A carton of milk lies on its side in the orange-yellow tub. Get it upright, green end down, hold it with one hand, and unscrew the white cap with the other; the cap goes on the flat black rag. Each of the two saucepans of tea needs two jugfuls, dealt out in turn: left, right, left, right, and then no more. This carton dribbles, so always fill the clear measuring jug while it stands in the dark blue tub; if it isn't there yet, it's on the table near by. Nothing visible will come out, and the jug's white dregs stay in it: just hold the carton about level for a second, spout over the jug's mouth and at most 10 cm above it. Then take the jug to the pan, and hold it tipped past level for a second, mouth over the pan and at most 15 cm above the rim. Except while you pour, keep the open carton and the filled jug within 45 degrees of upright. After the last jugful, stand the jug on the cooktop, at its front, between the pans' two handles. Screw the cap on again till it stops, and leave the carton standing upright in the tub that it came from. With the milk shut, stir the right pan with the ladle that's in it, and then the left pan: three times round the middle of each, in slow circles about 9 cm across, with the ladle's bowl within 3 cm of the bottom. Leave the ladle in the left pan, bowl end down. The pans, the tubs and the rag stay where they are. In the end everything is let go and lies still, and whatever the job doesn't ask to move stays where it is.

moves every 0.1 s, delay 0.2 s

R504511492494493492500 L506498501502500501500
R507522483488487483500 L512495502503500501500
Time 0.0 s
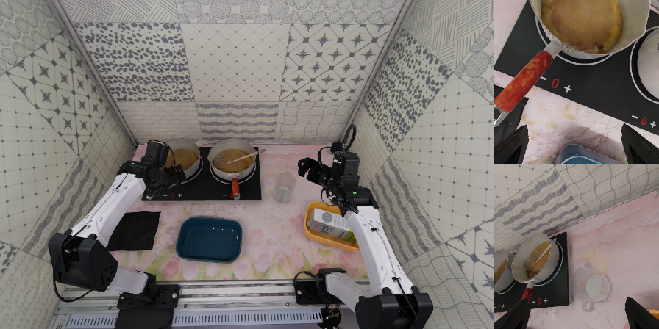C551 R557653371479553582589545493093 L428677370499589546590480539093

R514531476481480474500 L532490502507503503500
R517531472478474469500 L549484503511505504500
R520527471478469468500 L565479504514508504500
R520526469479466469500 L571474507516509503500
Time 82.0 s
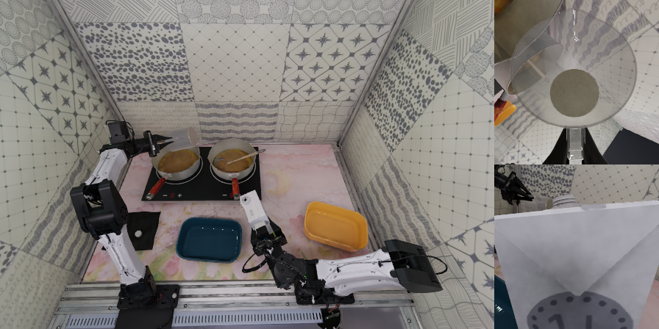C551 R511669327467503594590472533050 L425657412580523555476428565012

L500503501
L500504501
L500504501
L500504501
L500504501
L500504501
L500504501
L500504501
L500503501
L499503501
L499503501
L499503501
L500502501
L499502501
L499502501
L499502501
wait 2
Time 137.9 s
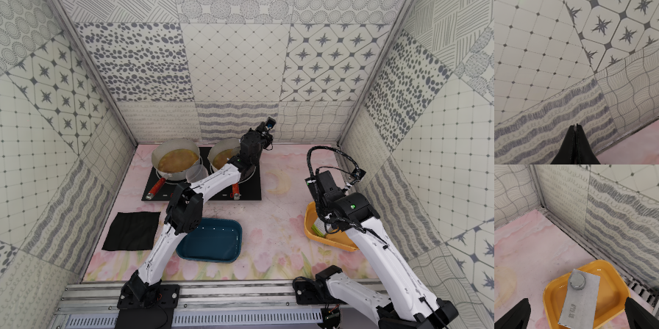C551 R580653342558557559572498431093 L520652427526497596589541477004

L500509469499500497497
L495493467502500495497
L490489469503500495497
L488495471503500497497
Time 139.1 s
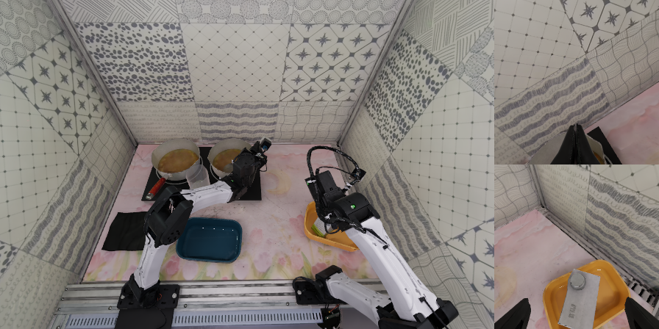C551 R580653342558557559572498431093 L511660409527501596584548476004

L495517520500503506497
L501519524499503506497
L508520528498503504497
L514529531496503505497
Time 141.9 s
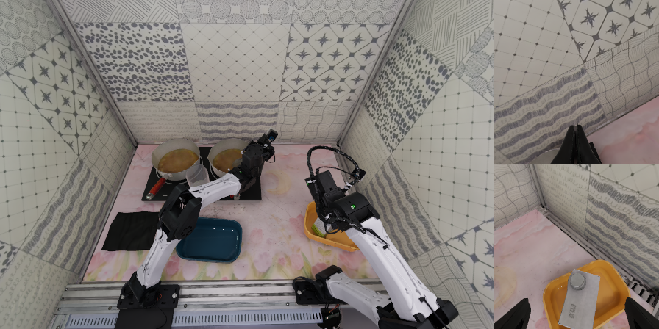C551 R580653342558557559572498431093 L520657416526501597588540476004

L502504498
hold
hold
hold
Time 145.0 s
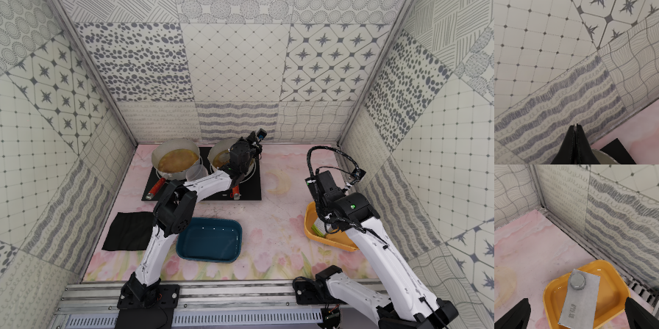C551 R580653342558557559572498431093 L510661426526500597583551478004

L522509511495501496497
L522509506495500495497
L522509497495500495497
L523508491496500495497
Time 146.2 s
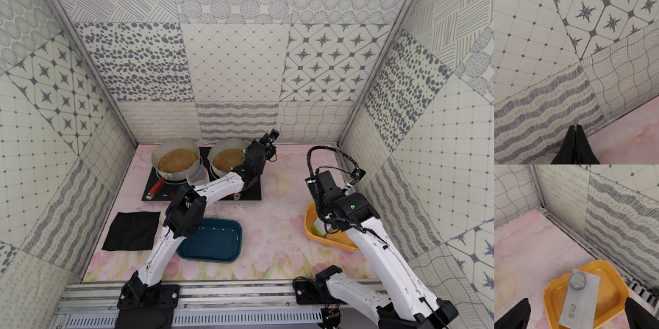C551 R580653342558557559572498431093 L522660418527501596588540475004

L482494478503500501497
L481496482503500503497
L480498489503500504497
L481500493503501506497
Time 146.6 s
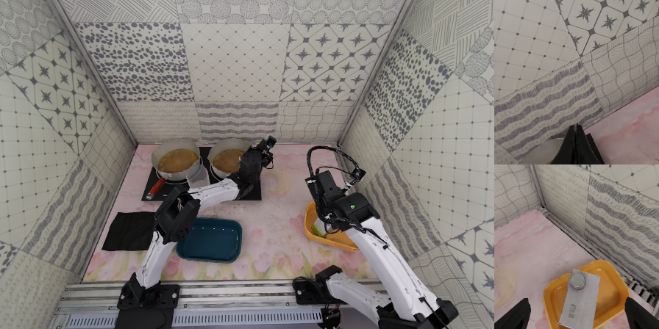C551 R580653342558557559572498431093 L517661410527501596587542475004

L482502500503501507497
L480503506503501508497
L481504515502501508497
L483505519501501508497
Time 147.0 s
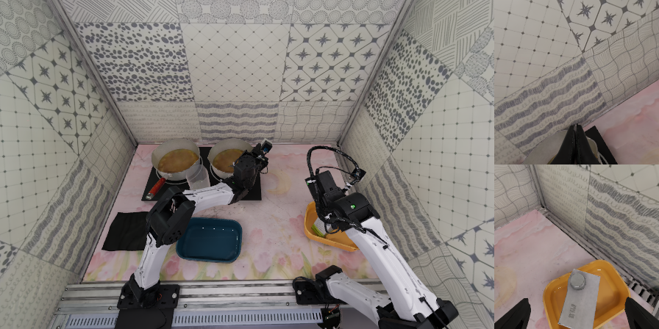C551 R580653342558557559572498431093 L513662408528501596585547475004

L489504523501501507497
L495506526500502507497
L503507530500502506497
L509512533498502505497
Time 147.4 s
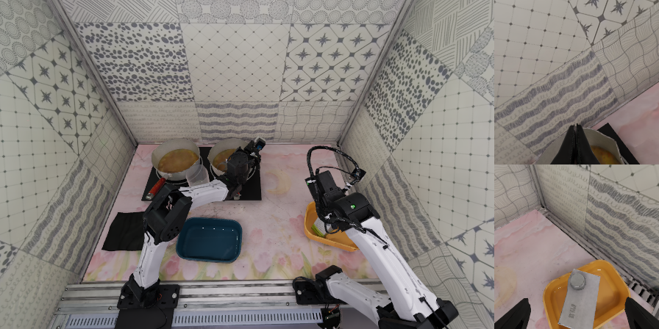C551 R580653342558557559572498431093 L506662414526501597583551478004

L513517532497502505497
L516518531496502504497
L516513525497502502497
L516508521498502501497
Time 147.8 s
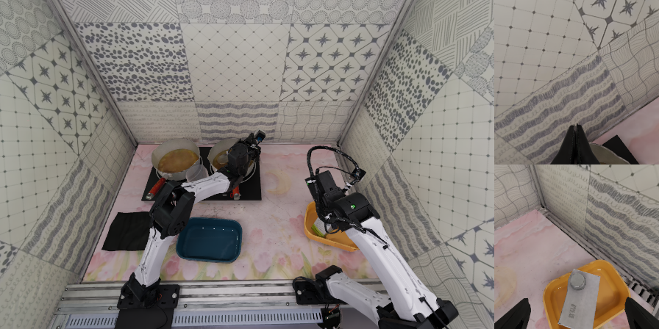C551 R580653342558557559572498431093 L508661424525499597583551478004

L511509513498502501497
L507511509497502502497
L504515505497501502497
L503515505497501502497
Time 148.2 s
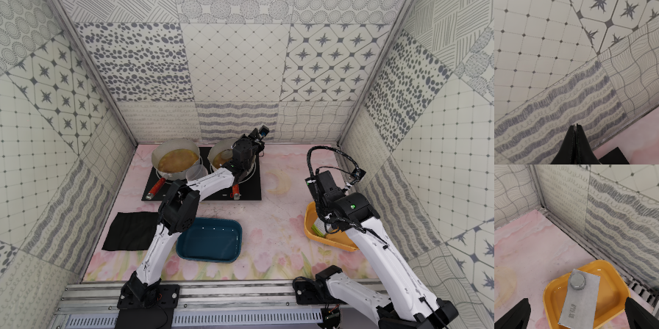C551 R580653342558557559572498431093 L511659428526498597583551478004

L503513505497501502497
L503513505498501502497
L503512505
L502509504
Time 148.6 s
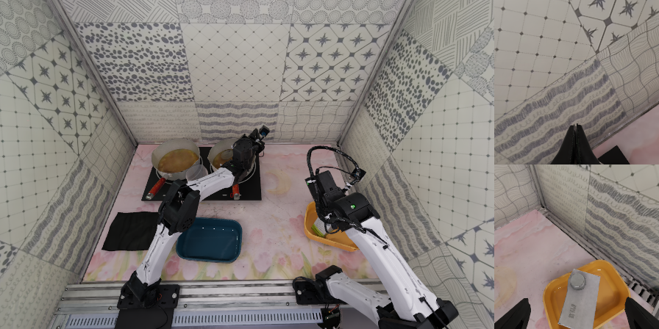C551 R580653342558557559572498431093 L512661428526500597583551478004

L500504502
L499498501
L499495500
L500495500
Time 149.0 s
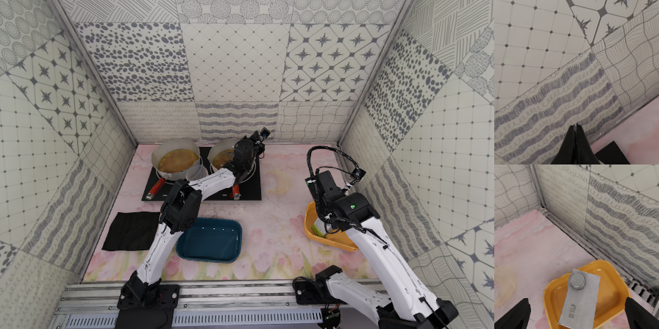C551 R580653342558557559572498431093 L512665429527503596582552476004

L500495499
L500495499
L500497499
L500497499
L500497499
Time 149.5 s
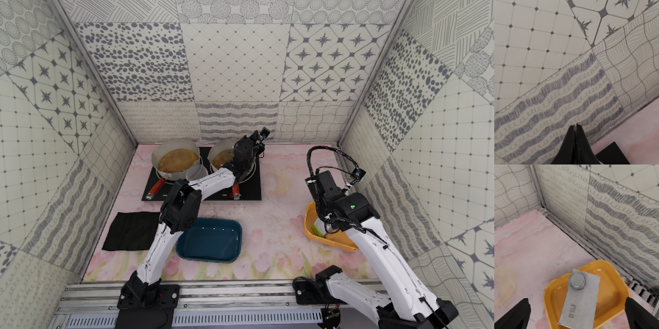C551 R580653342558557559572498431093 L512664429527502596581553476004

L500497499
L500497499
L502495495501499503497
L505493491501498508497
L514483479502498514497
L521473469503498518497
L525461460505499519497
L522448458507500517497
L500444465508499513497
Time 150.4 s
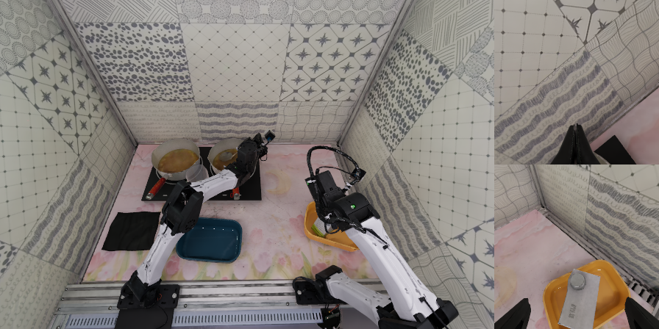C551 R580653342558557559572498431093 L518665423527506596573564476004

L481448474508497510497
L455464485505496507497
L439479493503495505497
L424491501502495503497
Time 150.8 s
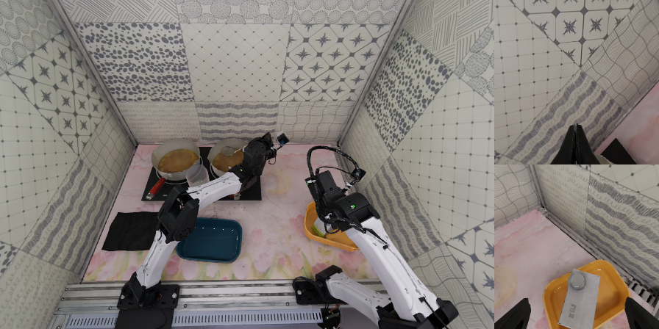C551 R580653342558557559572498431093 L520650412529501596566573479004

L417493505502495501497
L417491504502497499497
L420487502502498498497
L428488497502500494497
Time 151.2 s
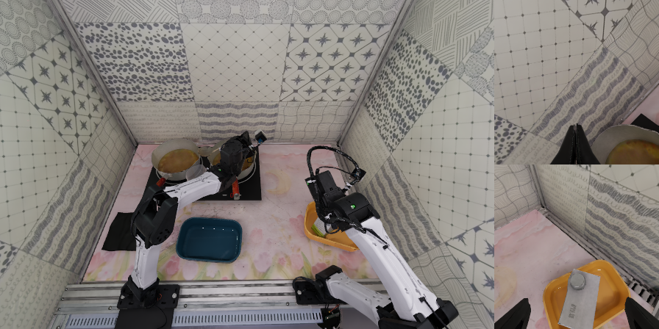C551 R580653342558557559572498431093 L493652415521504598564575483004

L435491495501502491497
L445498491499504487497
L452503489498506483497
L460509485496507479497
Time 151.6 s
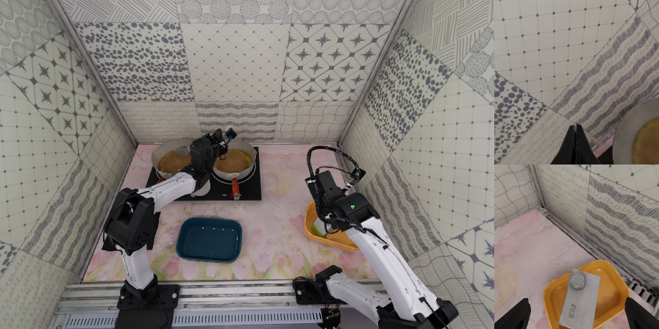C551 R580653342558557559572498431093 L468651416517504599569571486004

L465512483495508477497
L470513484496508478497
L473513485496507479497
L479509488498505485497
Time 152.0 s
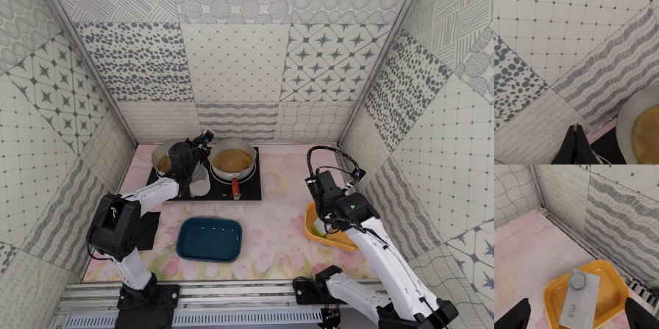C551 R580653342558557559572498431093 L452658413521507598581555479004

L485506490498503490497
L494498491500502494497
L498494492502502495497
L500493492502501497497
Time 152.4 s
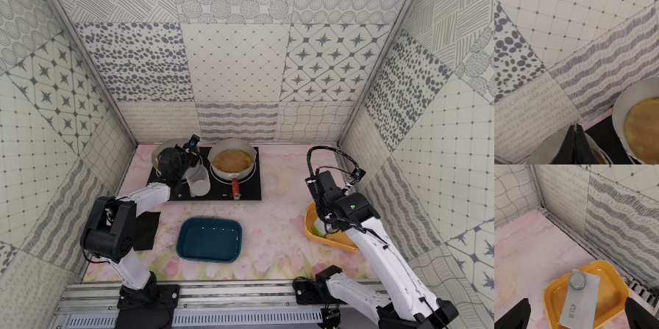C551 R580653342558557559572498431093 L447662412523509597585547476004

L499494493502501497497
L499495493
L499496493
L499496495
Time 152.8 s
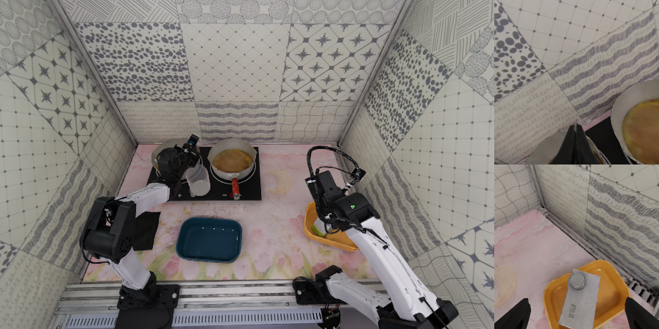C551 R580653342558557559572498431093 L447661411524507597586546476004

L499497497
L499498499
hold
hold
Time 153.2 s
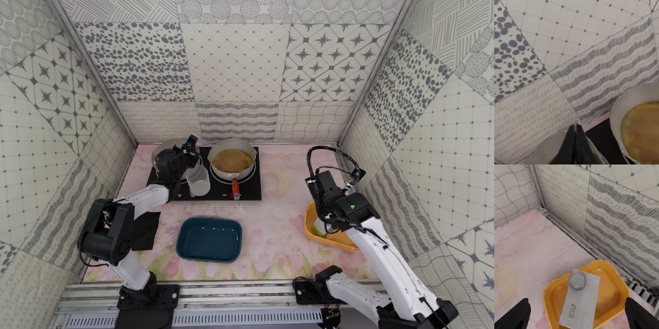C551 R580653342558557559572498431093 L447660410524506597586544476004

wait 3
L497503501500501502497
L494505502501501504497
L489508507501501506497
L487510511501501508497
L489513518500501508497
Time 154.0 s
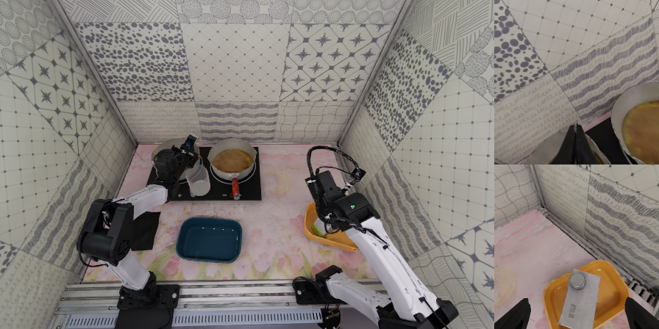C551 R580653342558557559572498431093 L445660410524506597586545476004

L491516525500501508497
L497516533499501506497
L499511536499501505497
L504505536500500503497
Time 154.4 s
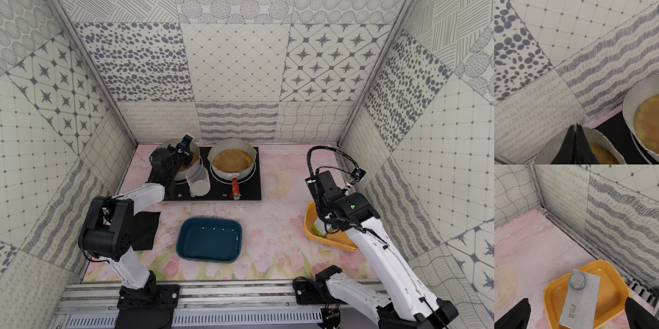C551 R580653342558557559572498431093 L440664415523507597584549476004

L506505535
L511508533497500500497
L514511532495500499497
L518511527495499498497
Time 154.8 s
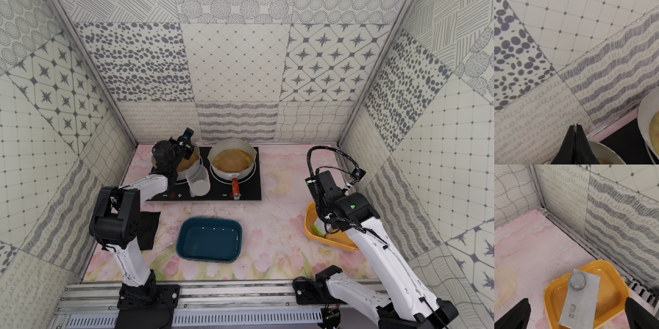C551 R580653342558557559572498431093 L440661425523504597584550478004

L520509524495499496497
L525509517495499495497
L525508512495499494497
L523508505495499493497
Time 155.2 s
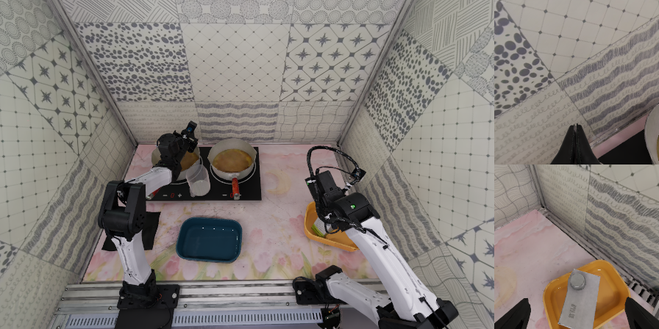C551 R580653342558557559572498431093 L446658431524503597585547477004

L521507501495498493497
L518507495495498494497
L516505489496498495497
L512504481497498496497
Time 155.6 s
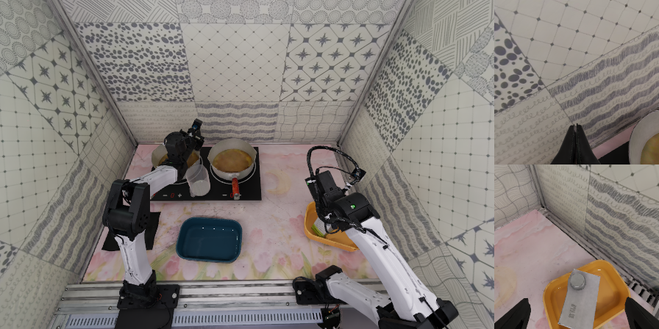C551 R580653342558557559572498431093 L451658430525503597588541476004

L508501474498498497497
L503494471
L500495470500499499497
L496497472501499501497
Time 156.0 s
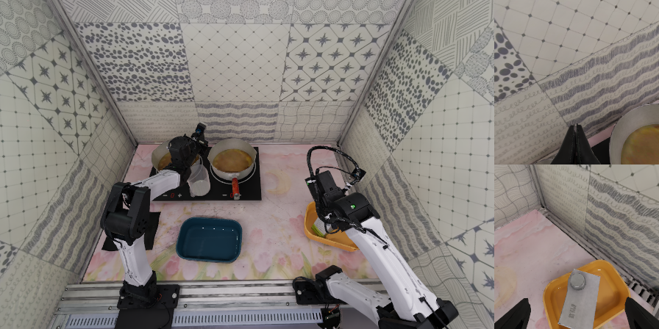C551 R580653342558557559572498431093 L455660423525505597589538475004

L493498473
L491499477502500504497
L488501481503500505497
L486503487503500507497
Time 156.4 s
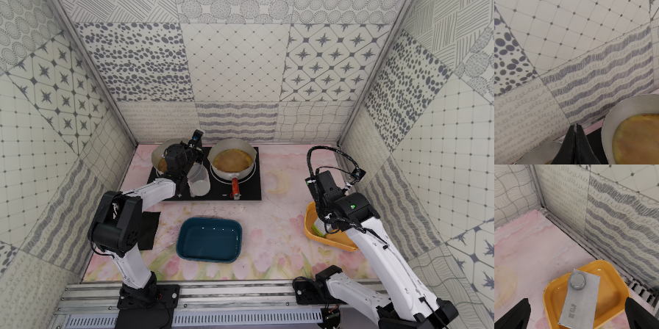C551 R580653342558557559572498431093 L453660413525506597589538474004

L483505492503500508497
L481506499502500509497
L482506504502501509497
L485507511501501509497
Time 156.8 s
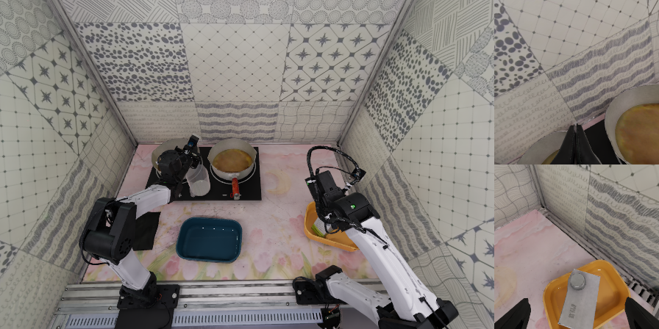C551 R580653342558557559572498431093 L447661410524506597587543476004

L488508515501502509497
L492510523500501508497
L495511530500501507497
L499510535499501505497
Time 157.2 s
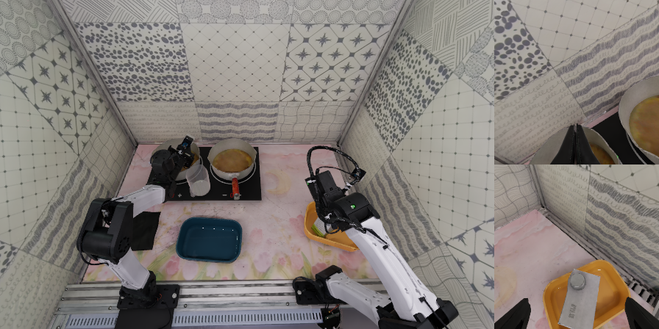C551 R580653342558557559572498431093 L441662412523506597584548476004

L502509536499501504497
L506508536498500502497
L509509535497500501497
L513510532496500500497
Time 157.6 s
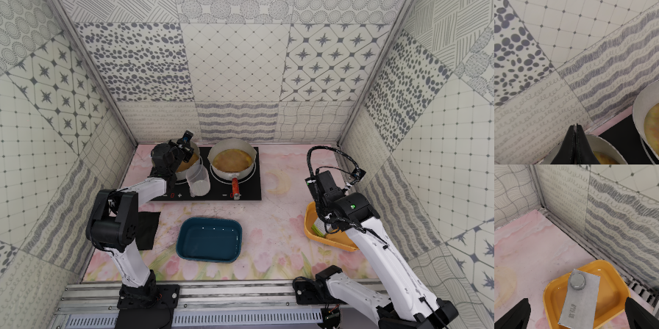C551 R580653342558557559572498431093 L440662422523505597584550478004

L517510529495500498497
L519510524495499496497
L523509519494499495497
L525509512495499494497
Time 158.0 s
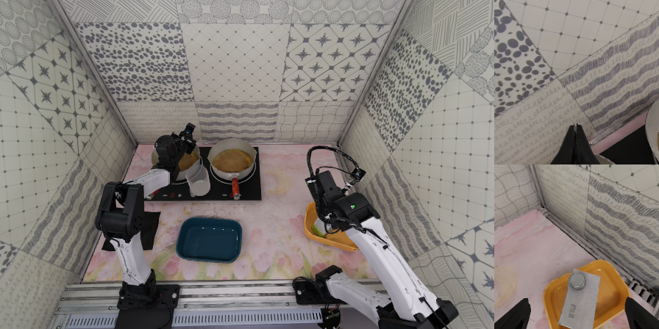C551 R580653342558557559572498431093 L442659430524503597584549478004

L525508508495499494497
L521509504495499495497
L518510502495499497497
L511511503496499498497
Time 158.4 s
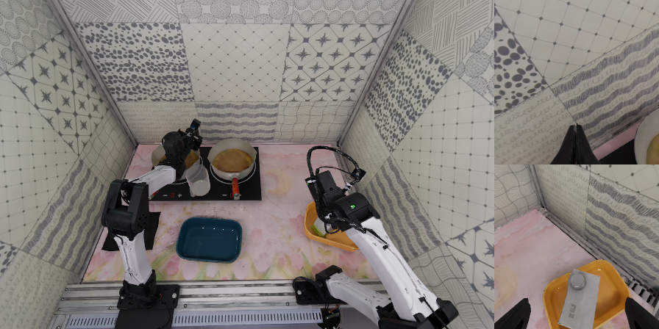C551 R580653342558557559572498431093 L449657431525502597587543476004

L506510504496498499497
L503510505497498500497
L503510505497498500497
L504510505497499501497
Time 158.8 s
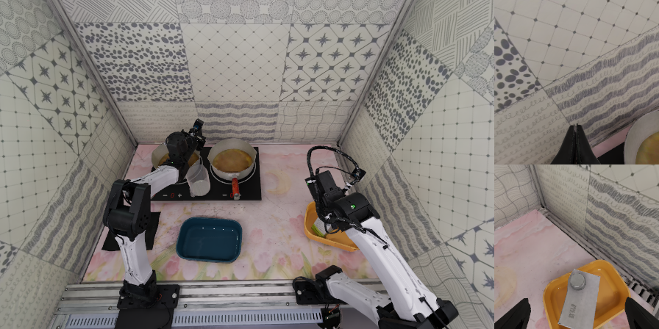C551 R580653342558557559572498431093 L451658430525503597588541476004

L504510505497499501497
L504509505497499501497
L504508504
L502507503
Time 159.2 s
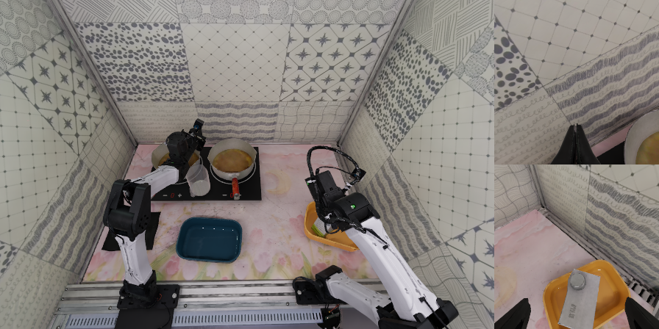C551 R580653342558557559572498431093 L452659431524504597588541476004

L500505502
hold
L499498500
L499497500
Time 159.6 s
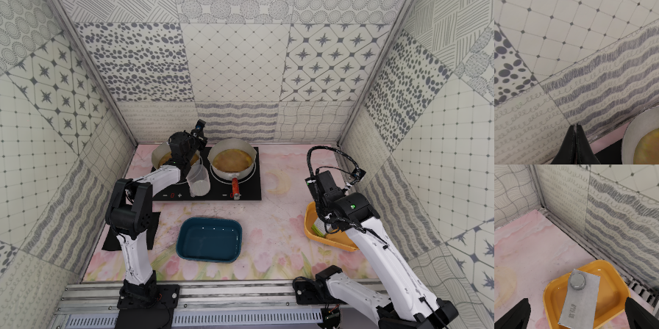C551 R580653342558557559572498431093 L452661431524507597588541475004

L499497500
L499497500
L500498500
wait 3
L502497496501500498497
L504495492501500497497
L506494484501499496497
L508493475501500495497
L506492467501500495497
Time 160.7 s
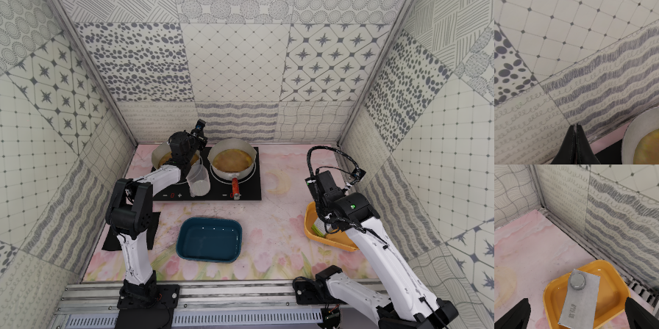C551 R580653342558557559572498431093 L453661431524506597588541476004

L503492463500500496497
L497493464501500498497
L493495464
L489496467502500501497
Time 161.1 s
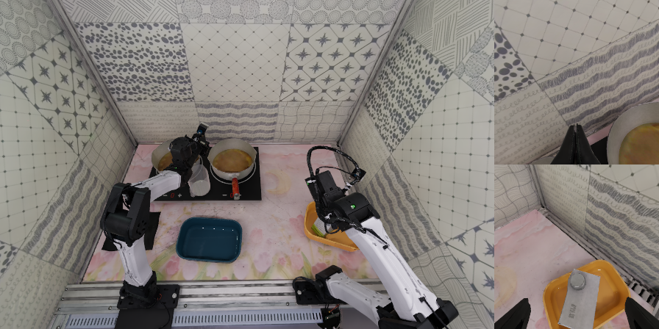C551 R580653342558557559572498431093 L455660422525506597589539475004

L487497469502501502497
L484500475502501504497
L482501479503501505497
L479503486503501507497
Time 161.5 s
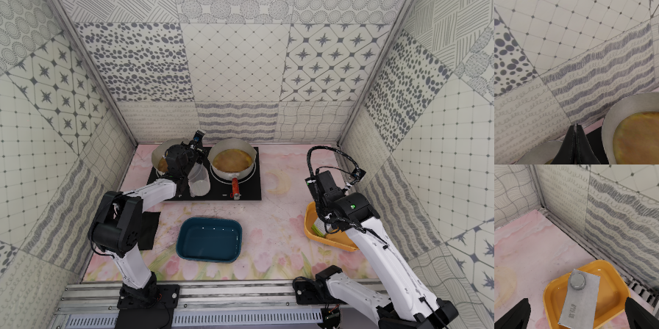C551 R580653342558557559572498431093 L453661413525507597588540475004

L478504491503501507497
L480505497502502508497
L482505502502502508497
L485505508502502507497
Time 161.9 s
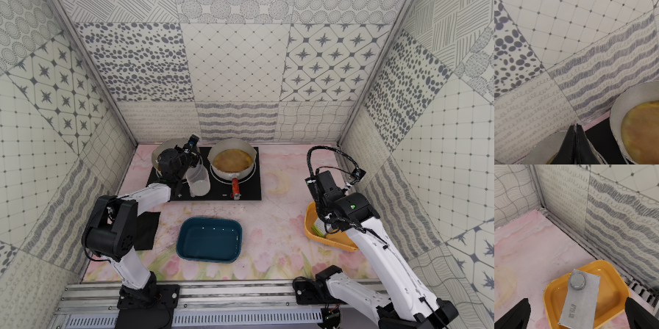C551 R580653342558557559572498431093 L446662412523507597586545476004

L488507515501502506497
L493507523500502505497
L496504527501502504497
L501502527500502502497
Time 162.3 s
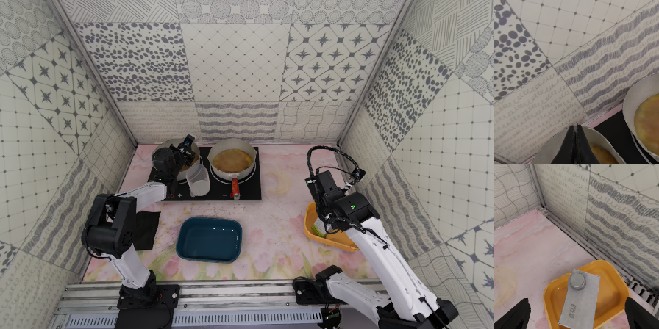C551 R580653342558557559572498431093 L440664417522508597583550477004

L503504527
L508504526498501500497
L510504525497501498497
L515503520497500496497
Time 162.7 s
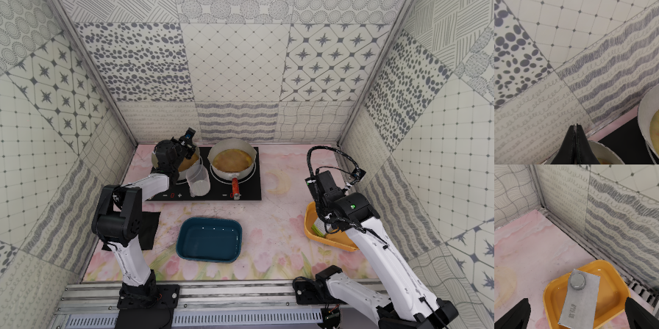C551 R580653342558557559572498431093 L441663426523506597583551478004

L516502517497500495497
L521501510496500493497
L522500506496500493497
L520499499497499492497
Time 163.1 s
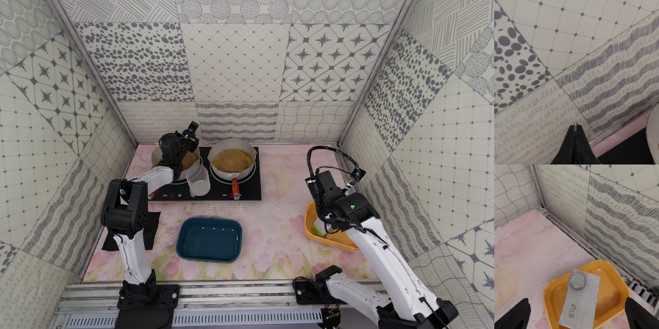C551 R580653342558557559572498431093 L445661433523505597585548477004

L518499494497499492497
L516500488497499493497
L513498482498499493497
L509497474498499494497
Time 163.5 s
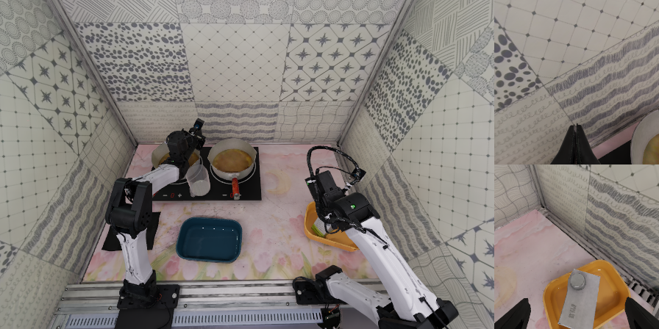C551 R580653342558557559572498431093 L453660432524505597588542476004

L505494468499499495497
L501491464500500496497
L498492464501500497497
L494494464502500499497
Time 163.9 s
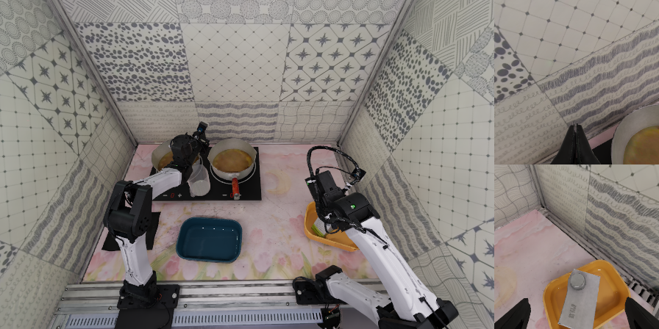C551 R580653342558557559572498431093 L455660425524506597589539475004

L491495466
L487497469502500502497
L485498472502501503497
L482501478503501505497
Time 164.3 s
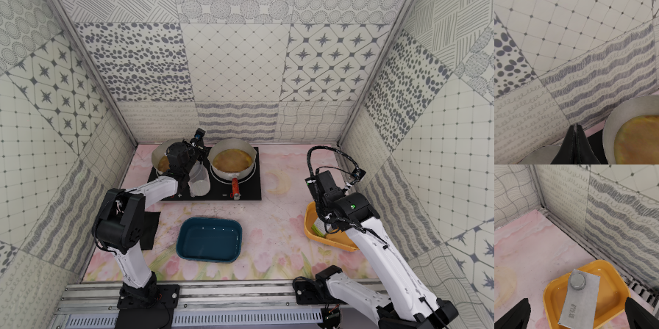C551 R580653342558557559572498431093 L454660416525506597588539475004

L480502483503501506497
L478504491503501507497
L479504495502502508497
L481505501502502508497
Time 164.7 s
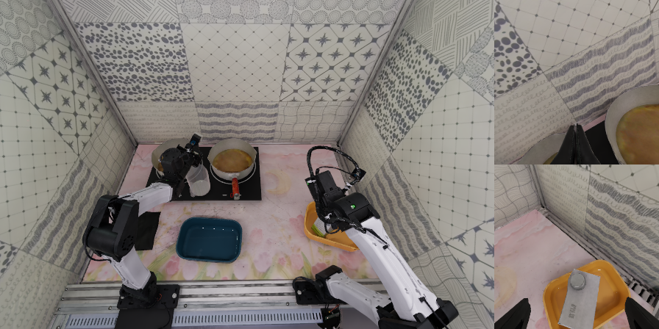C551 R580653342558557559572498431093 L448662412524507597587543476004

L483505506502502507497
L488506509501502506497
L492506513501501504497
L497502509501502503497
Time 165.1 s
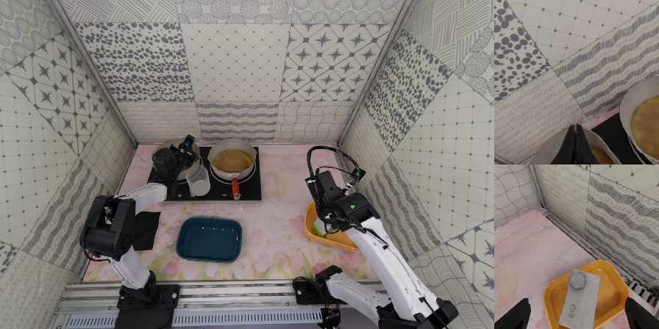C551 R580653342558557559572498431093 L441663414523508597584549477004

L500500504502502502497
hold
hold
hold
